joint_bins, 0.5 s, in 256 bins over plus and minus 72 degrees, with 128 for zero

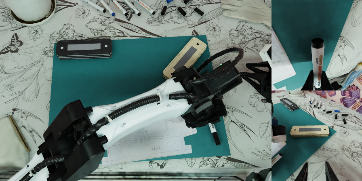R joints -37 91 44 -25 -61 -71, 314 -350 108, 63 62 -47, 70 -71 1, 30. L joints -66 148 132 -53 13 -76, 207 -242 40, -7 -42 -91, 16 -90 40, 12. Camera 23 -24 712, 39 -3 -92, -7 -100 0

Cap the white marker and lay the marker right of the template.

128 128 128 128 128 128 83 128 129 128 128 128 128 0
